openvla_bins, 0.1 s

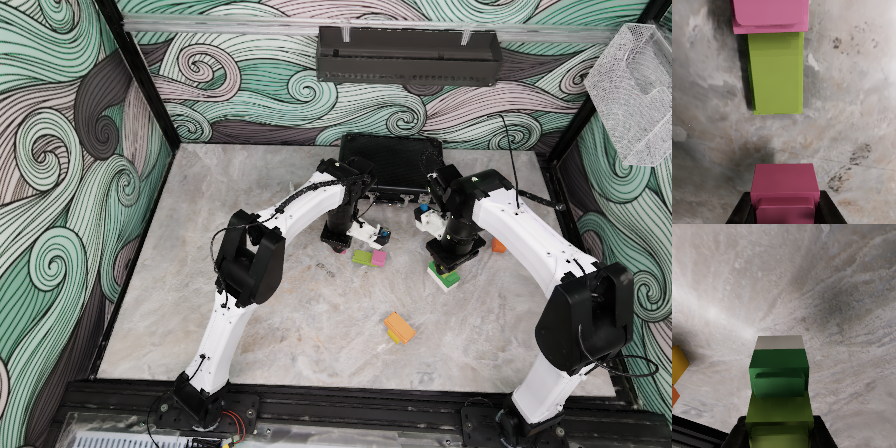R 237 89 828, 3 59 81, 85 -44 29, 31. L 10 46 947, 1 55 84, -29 80 -52, 31. Camera 873, -1 -55 -83

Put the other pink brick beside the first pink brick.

114 140 119 128 124 122 70 134 128 130 128 128 129 69
